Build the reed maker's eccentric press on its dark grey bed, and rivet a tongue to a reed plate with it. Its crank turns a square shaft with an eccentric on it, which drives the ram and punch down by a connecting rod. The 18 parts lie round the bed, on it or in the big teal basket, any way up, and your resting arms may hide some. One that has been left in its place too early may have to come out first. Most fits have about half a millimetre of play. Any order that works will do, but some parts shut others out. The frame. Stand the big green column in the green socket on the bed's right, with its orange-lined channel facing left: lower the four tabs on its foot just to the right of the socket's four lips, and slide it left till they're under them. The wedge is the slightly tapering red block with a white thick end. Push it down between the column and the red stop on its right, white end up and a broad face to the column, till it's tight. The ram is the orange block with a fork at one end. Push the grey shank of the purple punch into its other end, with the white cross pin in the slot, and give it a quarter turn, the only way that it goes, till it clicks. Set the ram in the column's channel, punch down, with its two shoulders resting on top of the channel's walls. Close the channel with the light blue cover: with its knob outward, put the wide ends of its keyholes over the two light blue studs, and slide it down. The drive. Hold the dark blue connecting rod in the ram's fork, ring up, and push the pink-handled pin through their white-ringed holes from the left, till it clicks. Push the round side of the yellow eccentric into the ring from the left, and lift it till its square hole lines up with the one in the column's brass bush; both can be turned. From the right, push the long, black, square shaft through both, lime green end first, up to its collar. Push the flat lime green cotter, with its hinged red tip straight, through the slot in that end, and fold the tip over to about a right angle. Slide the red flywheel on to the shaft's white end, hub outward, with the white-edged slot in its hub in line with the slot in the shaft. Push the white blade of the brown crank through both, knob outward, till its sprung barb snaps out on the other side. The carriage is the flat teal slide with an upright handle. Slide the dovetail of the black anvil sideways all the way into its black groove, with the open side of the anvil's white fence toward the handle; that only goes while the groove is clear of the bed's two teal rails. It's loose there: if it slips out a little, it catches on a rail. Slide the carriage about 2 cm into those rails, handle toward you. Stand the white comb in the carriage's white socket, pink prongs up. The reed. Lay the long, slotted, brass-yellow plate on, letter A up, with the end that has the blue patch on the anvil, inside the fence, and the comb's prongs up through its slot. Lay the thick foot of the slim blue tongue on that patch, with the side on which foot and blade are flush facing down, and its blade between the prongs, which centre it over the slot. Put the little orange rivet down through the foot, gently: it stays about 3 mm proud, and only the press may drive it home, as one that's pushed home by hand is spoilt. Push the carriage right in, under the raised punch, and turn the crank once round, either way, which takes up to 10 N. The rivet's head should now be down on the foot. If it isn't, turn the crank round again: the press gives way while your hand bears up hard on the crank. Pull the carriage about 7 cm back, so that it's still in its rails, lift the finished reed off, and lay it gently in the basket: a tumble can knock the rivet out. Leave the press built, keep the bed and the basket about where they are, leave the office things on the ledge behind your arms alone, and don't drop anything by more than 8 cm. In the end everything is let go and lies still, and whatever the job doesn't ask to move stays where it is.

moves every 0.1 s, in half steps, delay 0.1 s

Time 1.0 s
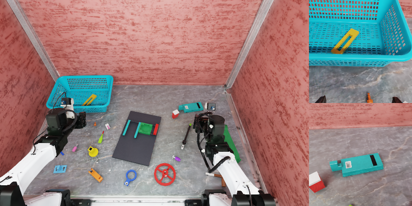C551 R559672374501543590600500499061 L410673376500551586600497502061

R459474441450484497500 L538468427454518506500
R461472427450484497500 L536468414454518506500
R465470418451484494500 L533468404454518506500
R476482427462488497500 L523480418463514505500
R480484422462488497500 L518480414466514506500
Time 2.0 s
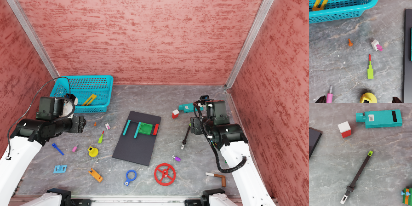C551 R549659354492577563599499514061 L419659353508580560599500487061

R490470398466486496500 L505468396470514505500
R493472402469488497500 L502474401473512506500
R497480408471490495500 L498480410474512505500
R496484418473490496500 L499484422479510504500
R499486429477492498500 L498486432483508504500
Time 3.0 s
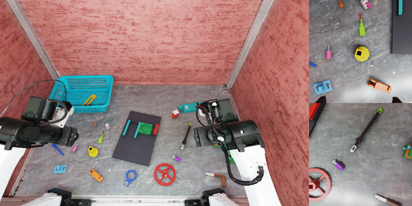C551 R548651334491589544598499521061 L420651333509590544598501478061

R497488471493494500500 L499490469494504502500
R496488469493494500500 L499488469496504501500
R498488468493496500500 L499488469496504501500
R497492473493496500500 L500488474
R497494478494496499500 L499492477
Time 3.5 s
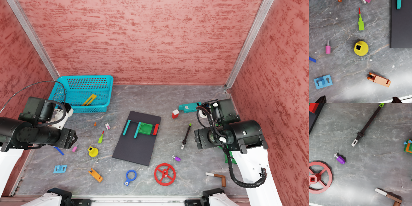C551 R548650331491590542597499523061 L420650331509590542597501477061

R498496482 L500492481
R499494484 L498494482
R500494486 L499494484
R500494486 L499492484
R499494488 L498494487
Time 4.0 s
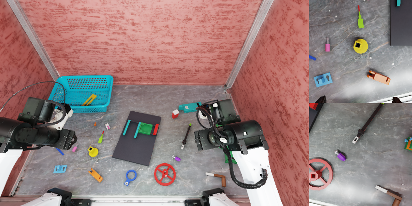C551 R548649330491591541597499523061 L420650330509591541597501477061

R500498493 L501496490
R499500496 L501500494
hold
hold
hold
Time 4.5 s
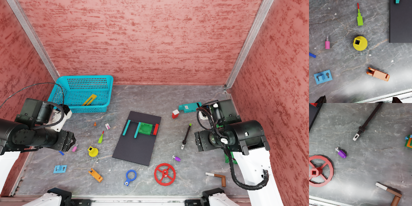C551 R548649328491591540597499524061 L419649328509591541597501476061

hold
R498492516500516507500 L494494513498484494500
R499484527498532516500 L488488525499468488500
R496478541497544521500 L483484535499454484500
R496478545498552526500 L479486540498446482500
R498482547496556527500 L478484543498444479500
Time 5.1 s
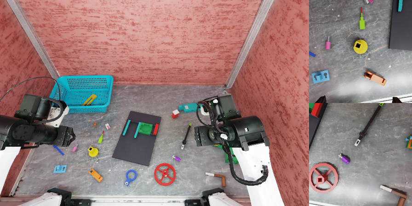C551 R547646333490591541599506511061 L418647332508591541599495491061

R498480547497560528500 L477484544498442479500
R499476549500560529500 L474484544500442478500
R498478552500560529500 L474484541501442480500
R499482553500560529500 L473486542503442479500
R500482555500560529500 L471486543503442479500
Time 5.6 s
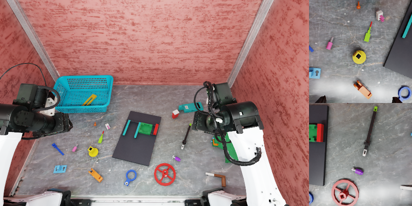C551 R546643342490590542596520479061 L414644340504590543596484524061

R501482557500560529500 L467488544503442479500
R503482558500560529500 L466486546503442479500
R503486558500558529500 L465488545503444479500
R501488557501558531500 L465488545505444478500
R504488557501558531500 L463490541505442478500
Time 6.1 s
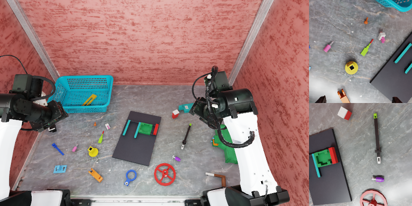C551 R545640351491590543580533450061 L408641347501590544580473553061

R503486558503558529500 L461490543506442479500
R504488560503558529500 L459490544506442479500
R504490560500558529500 L457492543506442479500
R508492555500552526500 L454494543506442479500
R508494552501548523500 L452494539506442479500
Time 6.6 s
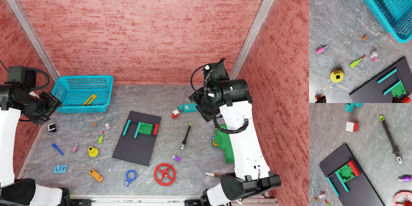C551 R544638361490588545555543428061 L401639354497589545555464575061

R508498533501534516500 L452494539506444479500
R507498522502522511500 L452496536507446481500
R508498516503514505500 L463498527504458485500
R509498513502510503500 L467500522506464487500
R509498513504508502500 L470498520505468489500
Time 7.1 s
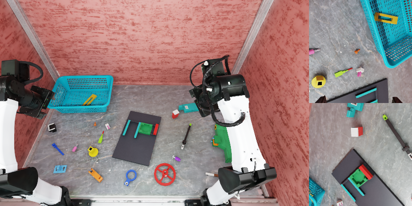C551 R544638363490588546543545422061 L394638359493588546529457586061

R509498513504508502500 L470500520505470489500
R508500512503506501500 L473500520503474491500
R506500508 L476502518503478493500
R503502505 L477502515503480493500
R502502503 L476502514503480493500
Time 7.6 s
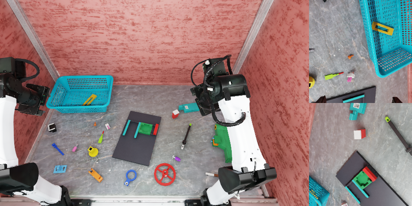C551 R545638365490588547540547421061 L391638362491588547515455588061

L474502515503478493500
L478502514502482496500
L486504512501488497500
L487504509502492499500
L487504506502492499500
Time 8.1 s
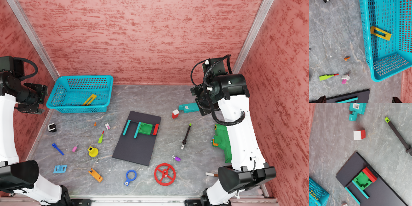C551 R545638365491588547540547421061 L389637363490588547509454588061

L487504506500494500500
L487504506500494500500
L489504505
L493504504
L495502503
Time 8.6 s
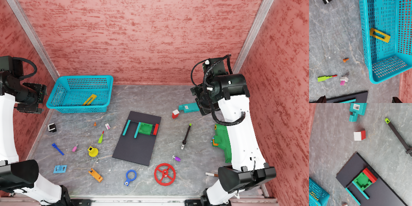C551 R545638365491588548540547421061 L388637363490588547506453588061

hold
hold
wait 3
R514524510493506500500
R530548521488512501500
R534556526486514500500
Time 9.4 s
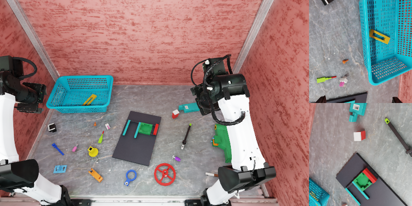C551 R547639366492588547539546420061 L388638364489588547506453588061

R538572525481516500500
R539574522482516502500
R545582521479518502500
R533562514485514503500
R532564512485512503500
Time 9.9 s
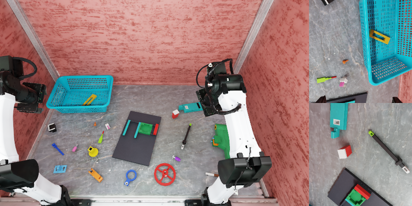C551 R556652370498593536529535411061 L388638364489588547506453588061

R535570506483514504500
R545582504481518503500
R533568502483514504500
R532570498483514504500
R534570494482514505500
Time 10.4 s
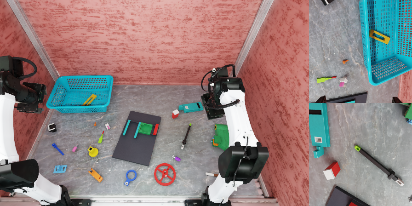C551 R563663372500596528520527406061 L388638364489588547506453588061

R544582487478518507500
R534570490482514505500
R529572483481514508500
R529572478481514508500
R539584472477518508500
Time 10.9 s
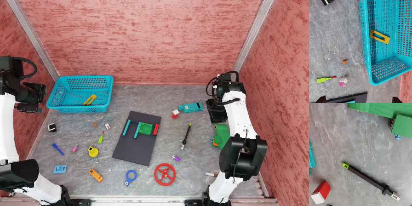C551 R571675371501598518510518402061 L388638364489588547506453588061

R528570474481514508500
R523570470481514508500
R520564468482512509500
R522564464479514509500
R519562463479514509500
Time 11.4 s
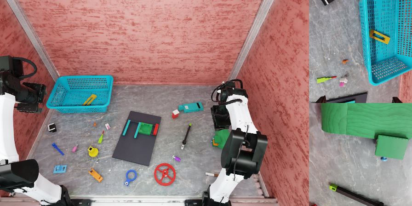C551 R579686368501600510499510400061 L388638364489588547506453588061

R511552466484510508500
R505542468486508507500
R503536469486508507500
R502534470487506509500
R501536468486506507500
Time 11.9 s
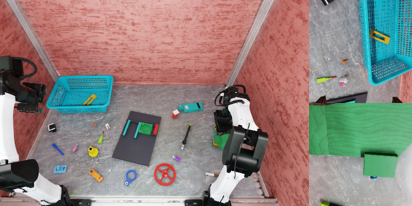C551 R582692366500600505494505400061 L388638364489588547506453588061

R500534467484506508500
R497534466487506509500
R497532466487506509500
R495528467487504509500
R492520474488502508500
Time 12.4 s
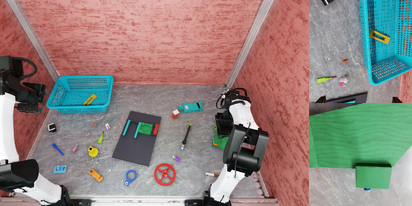C551 R584695364499600503491502400061 L388638364489588547506453588061

R489518476488502508500
R489518476488502508500
R489516476490502507500
R489514476490502507500
R490514478490502507500
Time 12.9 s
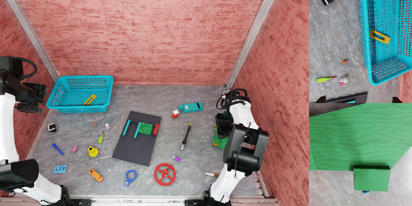C551 R584697363498600501491501400061 L388638364489588547506454588061

R493508483492502506500
R496506486495500503500
R496502491
R497500495
hold
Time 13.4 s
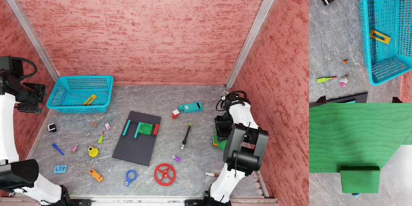C551 R583698361495600498490497401061 L388638364489588547506454588061

R500496500
R501496502
R501496502
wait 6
R498518501
R497536502
R497540502
R498536508
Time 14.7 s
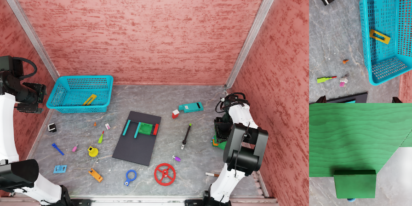C551 R582702359495600496490495401061 L388638364489588547506454588061

R502534513
R501536512
R498536508
R498534508
R500532507
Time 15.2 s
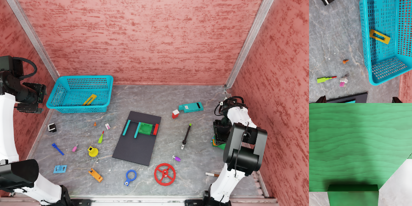C551 R583706359496600498490498400061 L388638364489588547506454588061

R498532508
R497532507
R498532504
R497530502
R495524503497500499486
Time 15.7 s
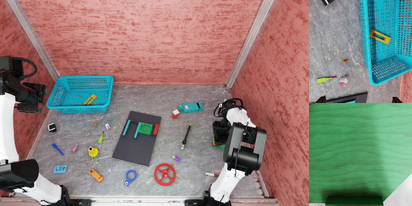C551 R583708360496600499490499400061 L388638364489588547506454588061

R496522505496500501486
R496520505496500501492
R496518505
R496514505
R496512505
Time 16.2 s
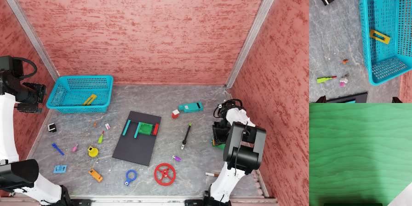C551 R583710359496600498490498400047 L388638364489588547506454588061

R498510504500500500460
R499506506500502500460
R501504502500502500460
R501504502500502500460
R501504502500500500460
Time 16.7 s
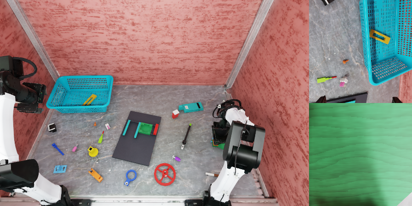C551 R582711360496600498490497401041 L388638364489588547506454588061

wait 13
R499494498
R498484497
R498464497498500501490
R499446496
R499428496
R500414493
R501406494
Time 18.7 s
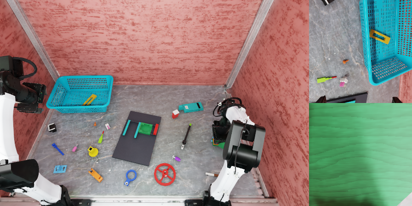C551 R582707360494600496490495401041 L388638364489588547506454588061

R503402493
R502418492
R502436489505500497490
R499450484
R500454486505500497490
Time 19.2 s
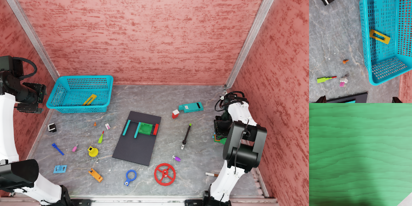C551 R582700361494600494490494401041 L388638364489588547506454588061

R502454489508500497490
R503454491508500497490
R503456493509500496490
R501462497508498497490
R501476502506498498490
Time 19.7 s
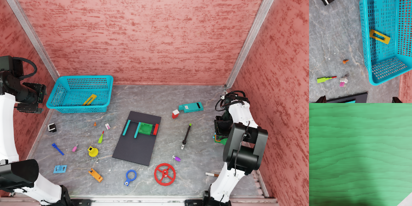C551 R582696359495600496490496401041 L388638364489588547506454588061

R503490505
R502502503
R501504502
R502504503
R502504503
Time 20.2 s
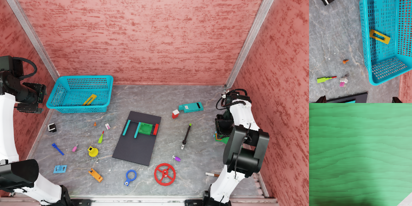C551 R582694360495600497491497400041 L388638364489588547506454588061

R502504503
R502504503
R502504503
R502504503
R502504503
R502504503
R502482511504498495490
R502462518506496491490
R495466544512490482490
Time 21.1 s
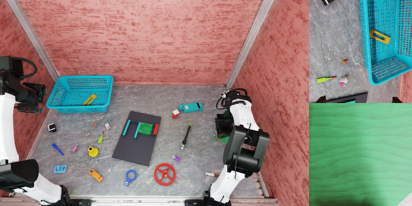C551 R582692361496600500491500400041 L388638364489588547506454588061

R490484562516484473490
R487502549511486476490
R484510563516486473490
R489510577522488471490
R494508571522492471490
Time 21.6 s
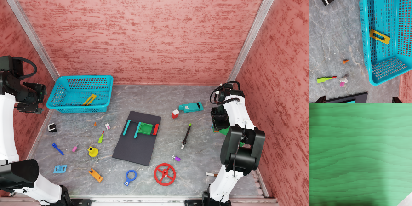C551 R579690371507599508502508400041 L388638364489588547506454588061

R484506580526490471490
R480502585531492470490
R484502578527494472490
R477500582532494472490
R472498585533494471490
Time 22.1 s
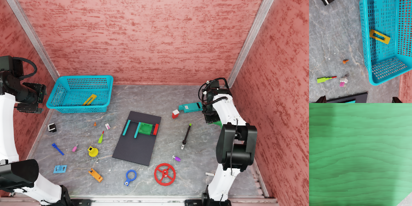C551 R572690383518596523513521403041 L388638364489588547506454588061

R475496579533496474490
R465492581536496474490
R460490581538496475490
R463488578538498475490
R454484576542498477490
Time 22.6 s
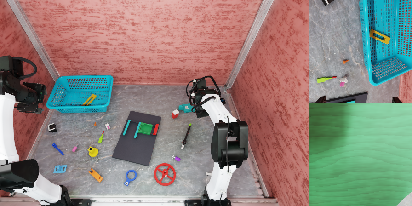C551 R562690395526588539524534409041 L388638364489588547506454588061

R449480575545500477490
R451476571544502480490
R444470568548502482490
R440466566549502484490
R440462561551504486490
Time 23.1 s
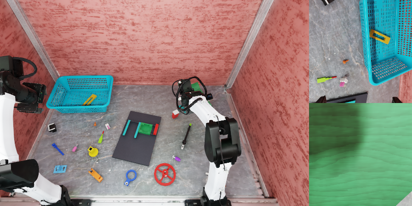C551 R550688404529578556532547418041 L388638364489588547506454588061

R432458557552504487490
R429454552554506491490
R430452546555506492490
R427450539556508494490
R427446534557508499490
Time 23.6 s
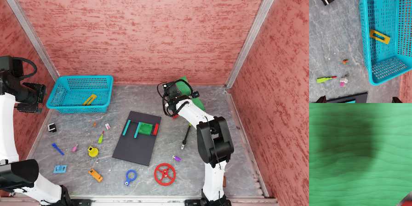C551 R533685410529564572539561430041 L388638364489588547506454588061

R425444528558510500490
R422440520557510503490
R421440511558512507490
R421438504557512510490
R450446504547512510490
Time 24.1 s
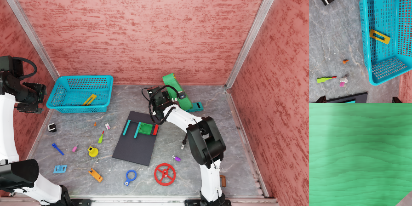C551 R515680411526547584540574446041 L388638364489588547506454588061

R453448498545512511490
R452448489548514514490
R437448481549514516490
R450456483540512514490
R445456474541510518490
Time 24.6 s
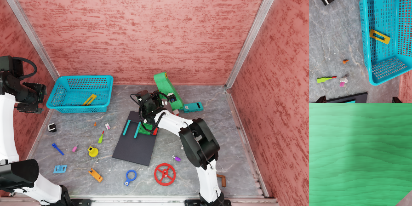C551 R502676409525532591537584460041 L388638364489588547506454588061

R450454468542512523490
R442452459545512525490
R460462469538512521490
R456466459534510523490
R456468452535510527490
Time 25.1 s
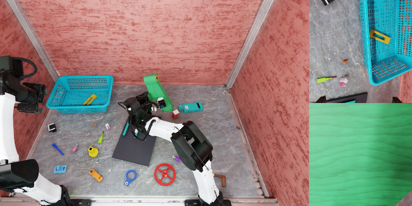C551 R490672403522520596530592474041 L388638364489588547506454588061

R450468442537512531490
R464474452531510525490
R462480446528508527490
R468484440527508530490
R460486428529508533490
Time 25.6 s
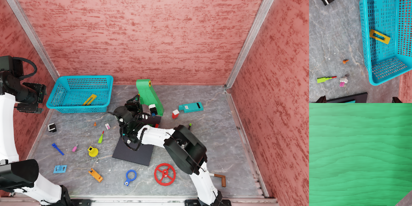C551 R481668394522509597518597487041 L388638364489588547506454588061

R472492444523508528490
R471510445519506526490
R481522453517506525490
R484530453515504523490
R489532462512504518490
